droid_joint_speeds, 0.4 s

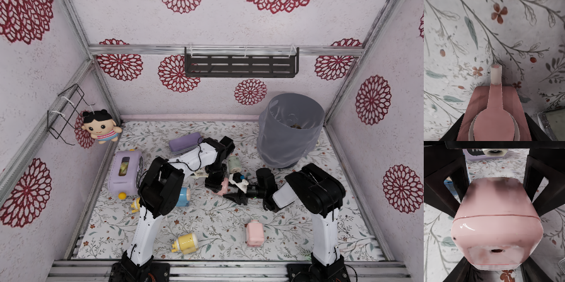R joints 27 121 39 51 -44 -20, 317 -6 18, 22 91 -36, 97 -25 -2, 54. L joints -37 125 100 -64 6 -113, 329 38 46, -3 -9 -100, 97 -25 -1, 56. Camera -131 59 879, 65 0 -76, 0 -100 0

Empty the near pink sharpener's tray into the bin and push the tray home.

[-0.07, -0.08, -0.13, 0.01, -0.08, -0.06, 0.45, 0.00, 0.00, 0.00, 0.00, 0.00, 0.00, 0.50]
